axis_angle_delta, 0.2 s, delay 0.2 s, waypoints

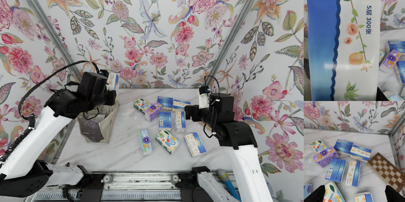R 273 -278 336, 80 8 -60, 9 -100 0, 94. L 333 151 375, 79 -3 -62, -11 -99 -9, 54. Camera -59 -61 793, 64 0 -77, 0 -100 0

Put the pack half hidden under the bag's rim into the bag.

right position: 0.0 0.1 -0.1; rotation: 0.94 0.32 0.15 0.1; gripper: 9.5
left position: 1.0 10.0 -5.0; rotation: 0.28 0.63 0.72 11.3; gripper: 4.7
